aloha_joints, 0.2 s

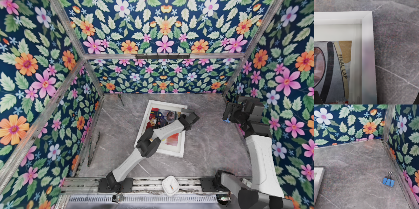R joints -13 63 71 -41 -1 0, 308 -374 277, 82 -18 -55, -22 -98 -1, 73. L joints -55 147 128 -35 -28 -33, 392 -152 24, 68 -15 -71, -22 -97 -1, 46. Camera -103 47 903, 63 1 -78, 0 -100 -1
[-0.962, 2.566, 2.229, -0.613, -0.494, -0.569, 0.62, -0.230, 1.107, 1.247, -0.720, -0.013, 0.004, 0.99]

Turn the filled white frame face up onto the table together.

[-0.966, 2.548, 2.250, -0.658, -0.496, -0.598, 0.63, -0.230, 1.107, 1.247, -0.720, -0.013, 0.004, 1.00]
